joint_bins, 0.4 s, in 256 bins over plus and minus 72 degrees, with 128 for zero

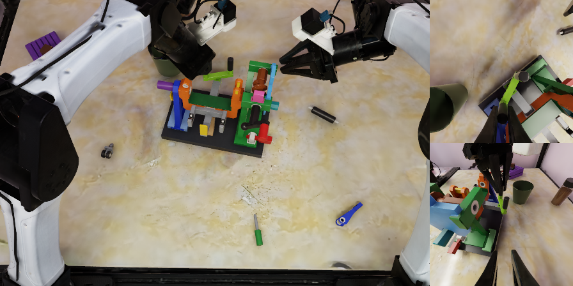R joints 3 128 101 -57 -64 -83, 435 -127 121, 0 89 -45, 100 0 0, 20. L joints -27 122 110 -56 13 21, 429 44 124, 23 -35 -91, -78 -63 5, 14. Camera -2 12 712, 41 1 -91, 1 -100 -1

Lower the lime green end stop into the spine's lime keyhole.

128 128 128 128 128 128 57 132 139 145 116 135 147 38
